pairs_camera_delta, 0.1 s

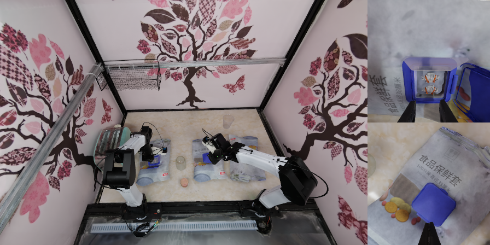R 161 198 890, -28 29 92, 76 -51 40, 0. L -209 227 937, 4 63 77, 17 76 -63, 29. Camera 914, -3 -64 -77

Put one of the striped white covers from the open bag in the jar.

R: position x=+0 y=+0 z=+0 rotation rx=+0.1 ry=+0.0 rz=+0.0 | L: position x=-2 y=+3 z=-1 rotation rx=-0.5 ry=+0.0 rz=+1.4 grip=-1
